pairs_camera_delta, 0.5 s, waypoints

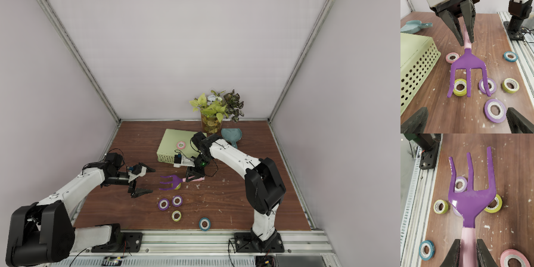R -60 211 699, -56 74 36, -8 -49 87, 19. L -228 220 679, 90 21 38, 10 76 -64, 94. Camera 796, -1 -65 -76

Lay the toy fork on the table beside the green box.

R: position x=+1 y=-1 z=-2 rotation rx=+0.2 ry=+0.1 rz=+0.1 grip=-19 | L: position x=+64 y=+12 z=+20 rotation rx=-2.1 ry=-0.2 rz=-0.6 grip=+1
